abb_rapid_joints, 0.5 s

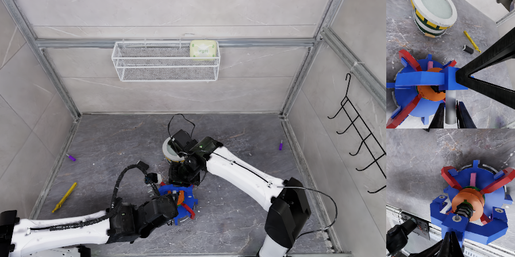R joints 47 97 87 -60 -16 49, 234 1 176, 2 41 -91, -1 -91 -41, 0. L joints -72 74 46 -18 -33 -70, 194 12 151, 69 -38 -62, -2 -86 51, 13. Camera -120 -51 885, 65 -1 -76, -2 -100 0
T_ROB_R: MoveAbsJ [46.5,97.3,87.3,-60.3,-15.9,49.2], vmax, fine, tool0;
T_ROB_R: g_MoveTo 0.0;
T_ROB_L: MoveAbsJ [-72.2,73.9,45.6,-18.4,-33.2,-69.7], vmax, fine, tool0;
T_ROB_L: g_MoveTo 13.5;

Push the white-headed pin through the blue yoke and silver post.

T_ROB_R: MoveAbsJ [41.4,93.8,87.2,-63.2,-14.6,37.7], vmax, fine, tool0;
T_ROB_L: MoveAbsJ [-78.6,67.0,48.5,-31.6,-37.0,-75.9], vmax, fine, tool0;
T_ROB_L: g_MoveTo 22.1;
